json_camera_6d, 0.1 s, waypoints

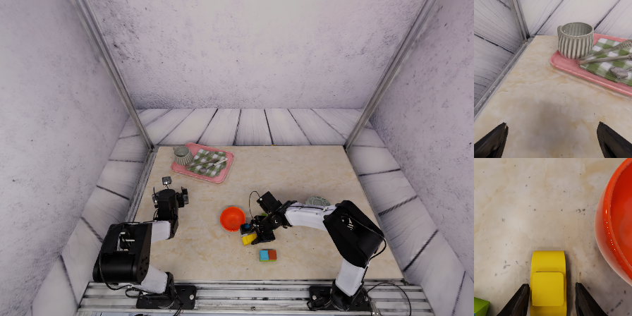R 65 331 865, -55 64 53, -27 -74 62, 42. L -293 150 922, -25 -39 89, 97 -14 22, 88. Camera 895, 0 -65 -76
{"right": {"position": [0.065, 0.331, 0.865], "rotation": [-0.788, -0.197, -0.584, -0.272, -0.739, 0.616], "gripper": 0.042}, "left": {"position": [-0.293, 0.150, 0.922], "rotation": [-0.036, -0.911, -0.411, 0.967, -0.136, 0.218], "gripper": 0.088}}

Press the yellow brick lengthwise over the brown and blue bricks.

{"right": {"position": [0.063, 0.334, 0.865], "rotation": [-0.792, -0.192, -0.579, -0.271, -0.739, 0.616], "gripper": 0.042}, "left": {"position": [-0.294, 0.149, 0.922], "rotation": [-0.036, -0.911, -0.412, 0.966, -0.136, 0.218], "gripper": 0.088}}
